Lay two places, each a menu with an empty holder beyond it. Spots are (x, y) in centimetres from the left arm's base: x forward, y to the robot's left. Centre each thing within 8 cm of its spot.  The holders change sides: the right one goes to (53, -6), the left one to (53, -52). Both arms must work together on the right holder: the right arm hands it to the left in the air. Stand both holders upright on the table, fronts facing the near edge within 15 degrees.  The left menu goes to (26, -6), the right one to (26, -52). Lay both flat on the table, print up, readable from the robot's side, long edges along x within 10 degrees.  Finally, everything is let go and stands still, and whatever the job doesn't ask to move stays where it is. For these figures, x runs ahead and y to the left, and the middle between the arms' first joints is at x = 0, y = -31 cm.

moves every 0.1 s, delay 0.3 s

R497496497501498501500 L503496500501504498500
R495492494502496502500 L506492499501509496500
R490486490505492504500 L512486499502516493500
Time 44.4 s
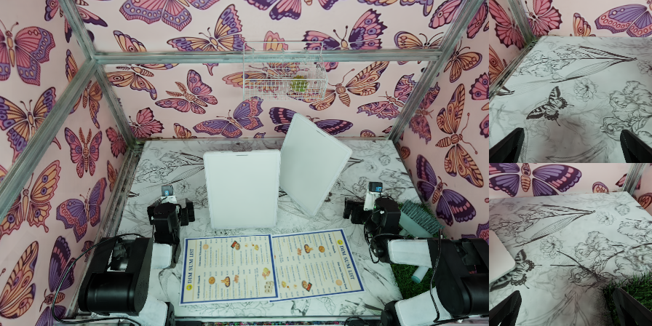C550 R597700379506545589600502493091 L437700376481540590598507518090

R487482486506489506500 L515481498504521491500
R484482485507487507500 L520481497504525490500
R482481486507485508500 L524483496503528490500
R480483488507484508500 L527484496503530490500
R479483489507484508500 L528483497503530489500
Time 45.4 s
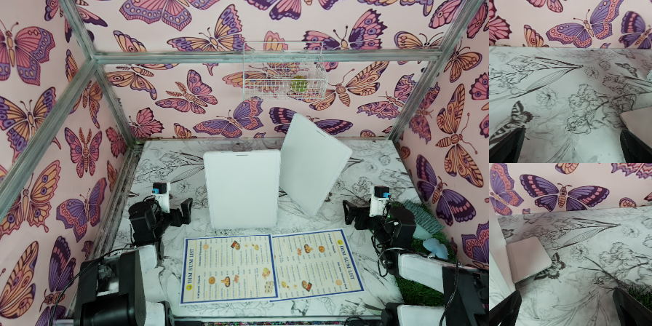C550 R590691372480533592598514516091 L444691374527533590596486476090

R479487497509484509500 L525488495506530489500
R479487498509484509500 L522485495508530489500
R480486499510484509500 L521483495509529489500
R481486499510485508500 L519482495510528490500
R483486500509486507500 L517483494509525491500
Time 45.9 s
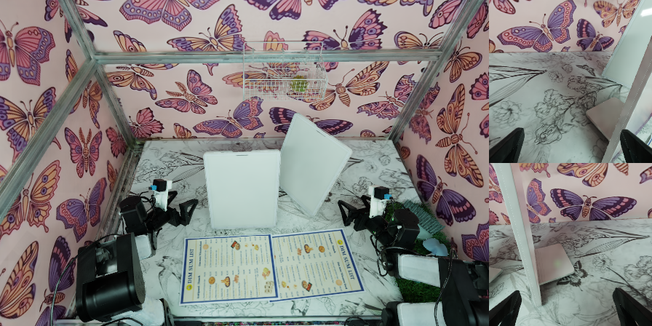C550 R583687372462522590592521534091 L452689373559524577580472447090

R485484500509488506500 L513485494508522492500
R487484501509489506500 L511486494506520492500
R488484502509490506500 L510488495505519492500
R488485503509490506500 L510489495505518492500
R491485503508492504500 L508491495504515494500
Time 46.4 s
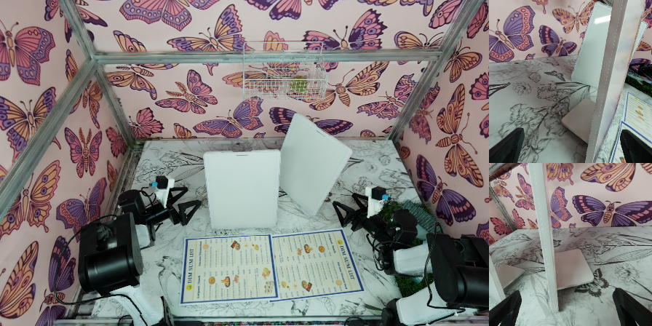C550 R578686372447512584583526549091 L458686372581511558558469425090

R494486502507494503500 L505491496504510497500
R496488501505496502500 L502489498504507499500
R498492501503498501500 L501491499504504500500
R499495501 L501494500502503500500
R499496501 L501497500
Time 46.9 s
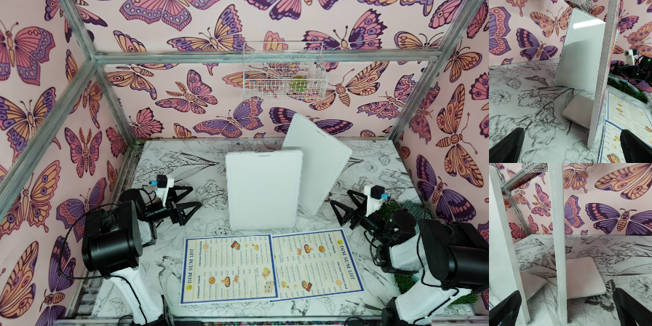C550 R575684372439503579577527558091 L460685371589502545543466416090

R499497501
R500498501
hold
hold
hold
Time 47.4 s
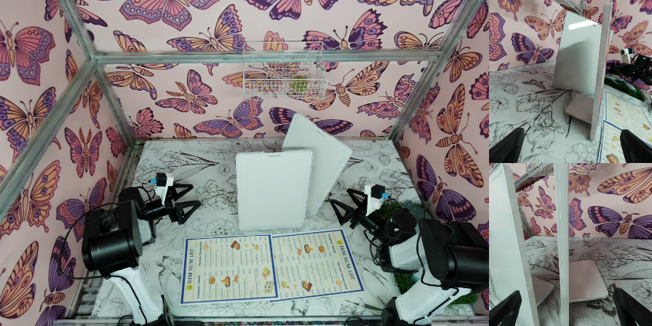C550 R574682372438502578576527559091 L461683371590501543541469414090

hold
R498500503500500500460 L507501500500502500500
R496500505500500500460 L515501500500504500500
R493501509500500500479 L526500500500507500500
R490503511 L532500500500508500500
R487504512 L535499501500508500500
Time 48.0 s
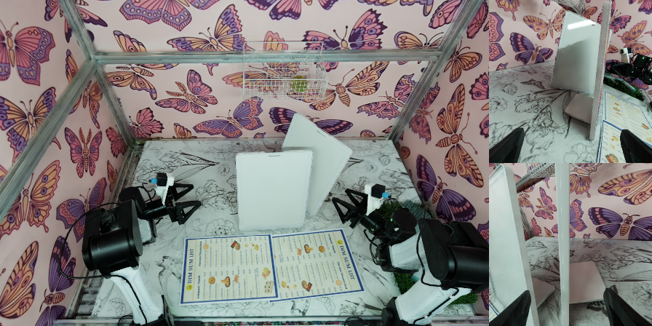C550 R574681373438501578576526560052 L463683371591501540539469413090

R488503512 L535499502501507500500
R490503513 L534499504501506500500
R490505513498502500500 L533499505501506500500
R490507514497502500500 L533498505501505500500
R490508514496502500500 L534498505501505500500
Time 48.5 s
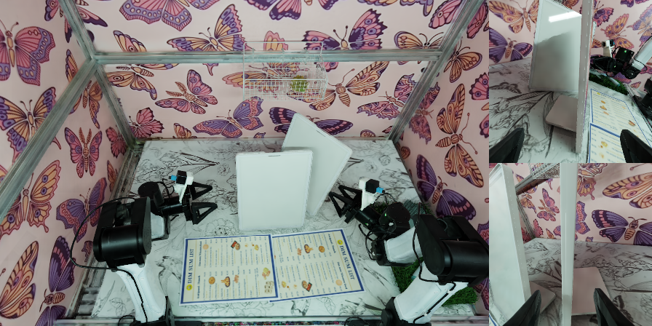C550 R570680377436499577575525562051 L477683369597501526525468409090

R490508514496502500500 L534499504501505500500
R489508513496502500500 L534500505500505500500
R493510509496502500500 L521500506
R493510508496502500500 L519500506500502500500
R494509509496502500500 L518501505499502500500
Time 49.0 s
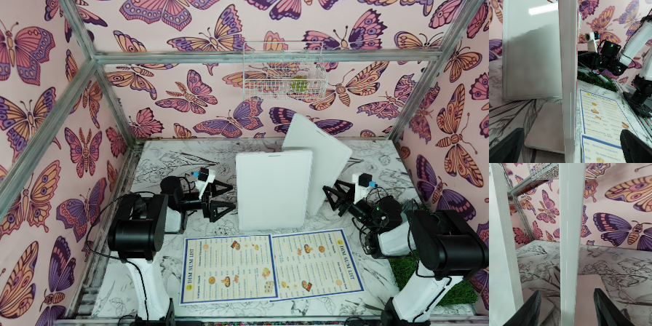C550 R566680382436498577575524562051 L492683369599501512512468406090

R493508509496502500500 L519501506499502501500
R494508507497502500500 L515502504
R497509504496502500460 L507502504498499501460
R498509502496502500460 L500503505499497500460
R499507501497501500469 L499502505500497500460
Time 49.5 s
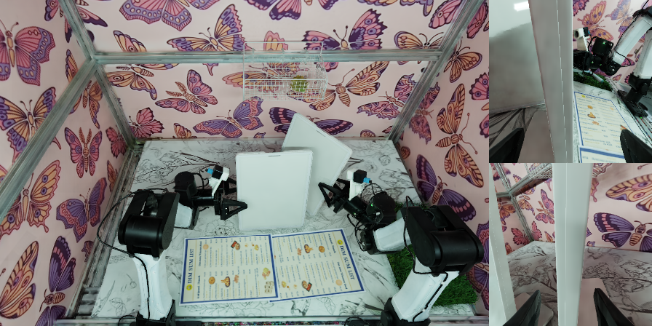C550 R563680385437499577575525562051 L501682369600500504504469405090

R499507501497501499488 L499501505501497500460
R499507502498501498488 L499500505501497500460
R499507502498502498489 L499499504501497500479
R499507502498502498490 L499499502501499500489
R500507501 L499499501501499500489
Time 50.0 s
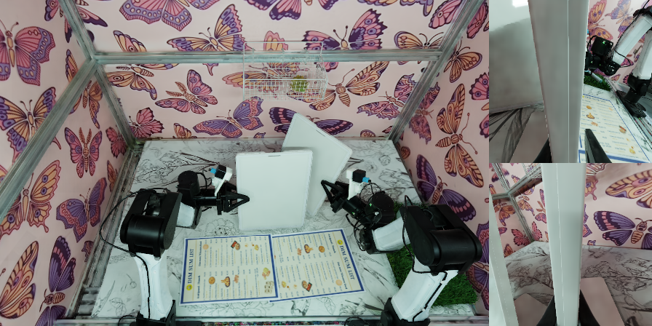C550 R563680385437499577574527561013 L502683370600501505505467406012

R501507500 L499499500501499500489
R502503500 L500493500
R502500500 L500488500
R502496500 L500482500
R502493500 L500476500
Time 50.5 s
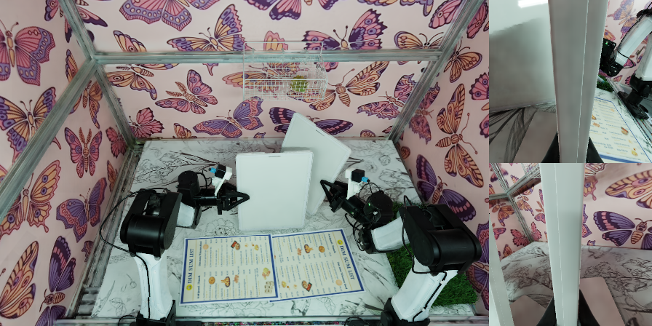C550 R562680385437499578575527561013 L502683370600501505505467406012

R502493500 L500476500
R503495499 L500478500
R503495499 L499479499505501499490
R502495499 L499479499505501499490
R502495499 L500479499505501499490
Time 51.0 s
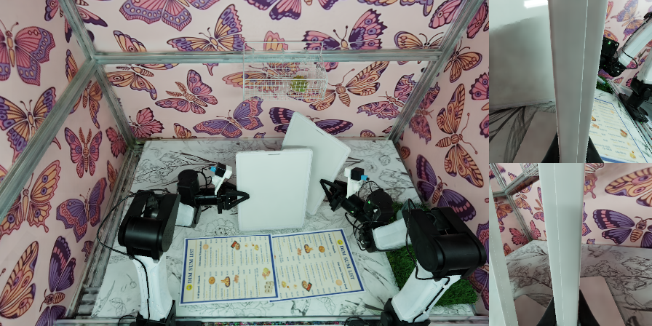C550 R562680386438502578575528560013 L502683371600502507508464407012

R503495499 L500480499505501499490
R503495499 L500480499506502499490
R502495499 L500482499507502499490
R501495499 L501483499508502499490
R500495499 L501487499507502499490
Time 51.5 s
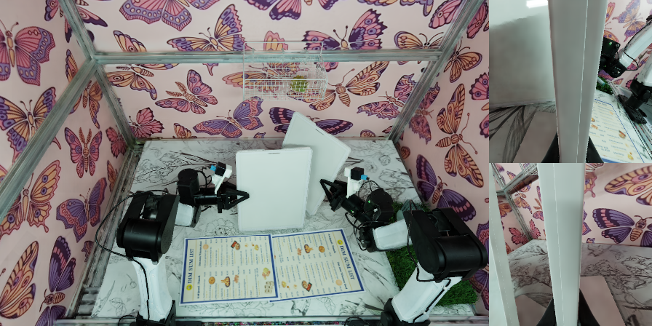C550 R562680386438503578576528559013 L502682371600503508508462408012

R500495499 L500492499505502499490
R500495500 L500497498504501499490
R500495500 L500499498503501499490
R500495500
R500495500 L500502500
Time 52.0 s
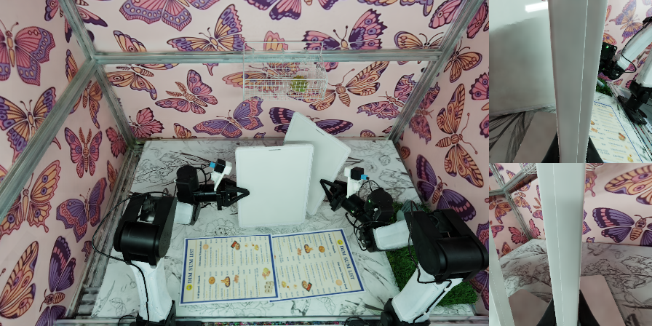C550 R562680385438504578576528559013 L502678371600502507507466406012

R500496500 L500504501
R500496500 L500505501
R500496500 L500506502
R500496500 L500506502
R500496500 L500506502
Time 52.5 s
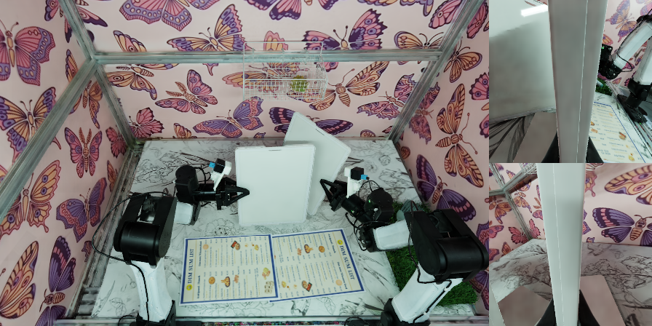C550 R562680385438504578576528559013 L502676370600500505505470405012

R500496500 L500506501
R500496500 L500506501
R500496500 L500506501
R500496500 L500505501
R500496500 L500503500
R500496500
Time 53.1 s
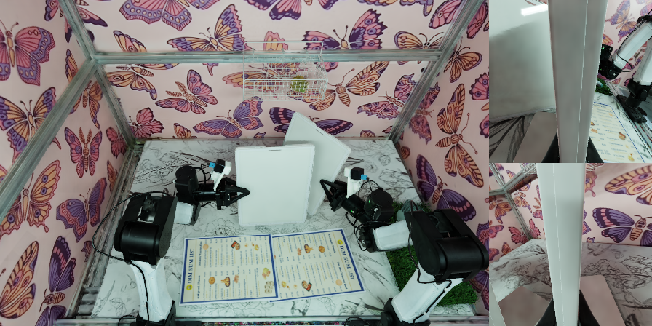C550 R562680385438503578576528559013 L502677370600500505505469405012

R500496500
R500496500
R500496500
R500496500
R500497500
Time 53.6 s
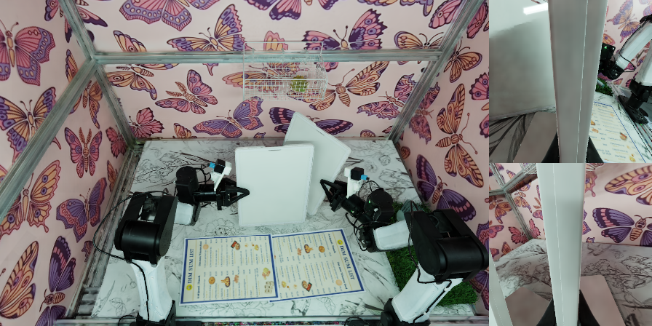C550 R562680385438503578576528559013 L502677371600501507507468405012

R500497500
R507494496502501500490 L497499502
R514492491502503500490 L494499504500499500490
R525488485501505500490 L490499508
R532485481502506500490 L486499512500498500490
R534482480502506501490 L481499519500497500490
R533479480503505501490 L480498524500497500490
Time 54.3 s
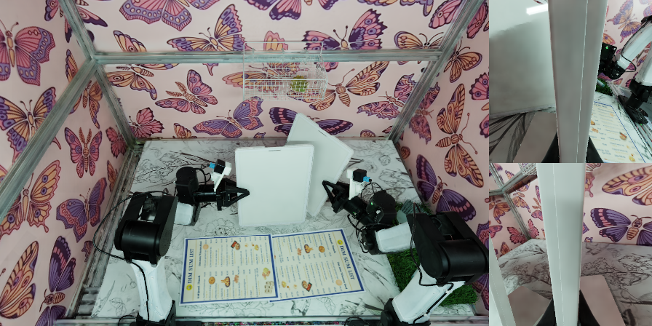C550 R565680383440504580577528557013 L502678371600501507507468406012

R530476481504502501490 L481496532500497500490
R528473480505499500490 L482495536501497500490
R527471480506497500490 L487496541
R525471480506496500490 L492498543
R523471479506494500490 L501499544
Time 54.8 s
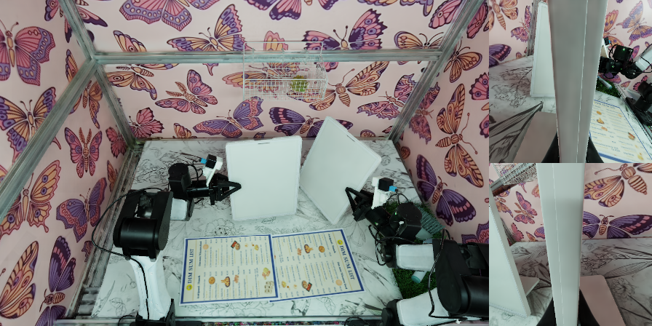C550 R584677375453507588585530543013 L495678380599501514514468406012

R522474478505493500490 L506499544
R516475473504489500490 L512498542498503500490
R511475469503486500490 L515497542498503500490
R488476467503478500490 L525497536497503500490
R469478466502471500490 L533497531497503500490
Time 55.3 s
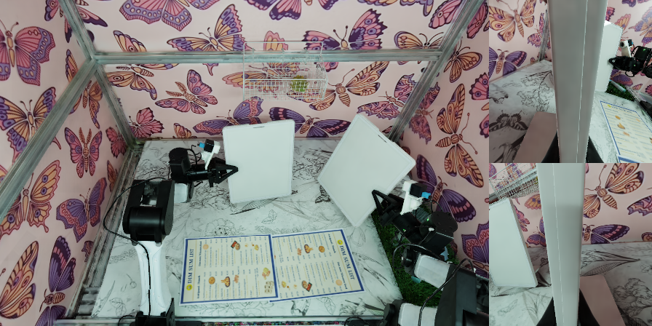C550 R599670368458504591587528539013 L493679397599500516515470406012

R452482471501467500490 L541497521497503500490
R446487473500466501490 L545496514498502500490
R447490477499469501490 L546494509498502500490
R449492478499471501490 L546492507
R459493482498477502490 L545490508501501500490
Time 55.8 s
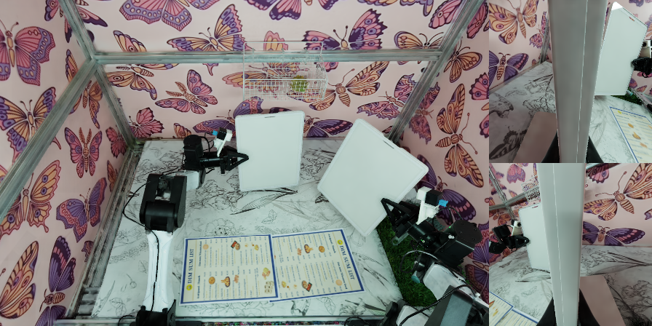C550 R596664357442501581579526556013 L504680409599501511511469406012

R468494485498481502490 L544489508
R474496489496485502490 L543489509502500500490
R476497490496486502490 L543489509
R476497491496487502490 L544488509502500500490
R477497491496487502490 L545487508
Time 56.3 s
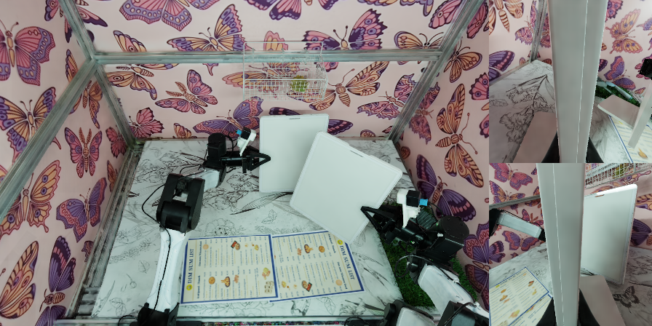C550 R578662349419500559557524578013 L525682409600502507507466406012

R478497491496487502490 L543486507503500499490
R480496492496488502490 L539486506504500499490
R483496493496490502490 L531487505503500499490
R484496494496490501490 L524489505503500499490
R486496495496491501490 L519491505503500499490
